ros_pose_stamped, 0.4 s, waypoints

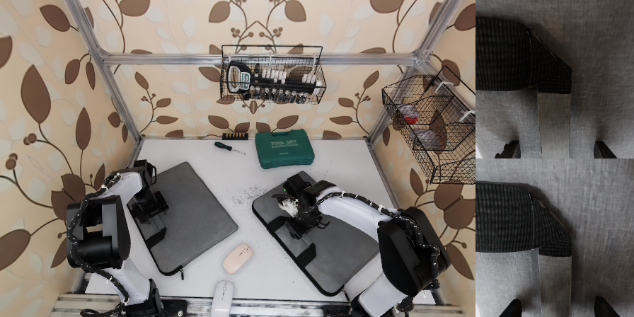R 251 -157 56, 3 0 -100, 59 -80 1, 56. L 292 356 55, 0 0 -100, 60 -80 0, 56. Camera -100 30 853, 64 4 -76, 3 -100 -2
right_pose: {position: {x: 0.2506, y: -0.1565, z: 0.0557}, orientation: {x: 0.950, y: 0.313, z: 0.014, w: 0.003}}
right_gripper: {position: 0.0561}
left_pose: {position: {x: 0.2918, y: 0.3562, z: 0.0546}, orientation: {x: -0.948, y: -0.317, z: 0.001, w: 0.002}}
left_gripper: {position: 0.0556}

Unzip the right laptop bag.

right_pose: {position: {x: 0.2428, y: -0.1550, z: 0.0501}, orientation: {x: 0.948, y: 0.317, z: -0.004, w: -0.002}}
right_gripper: {position: 0.0155}
left_pose: {position: {x: 0.2885, y: 0.3572, z: 0.0478}, orientation: {x: -0.946, y: -0.325, z: 0.010, w: 0.002}}
left_gripper: {position: 0.0151}
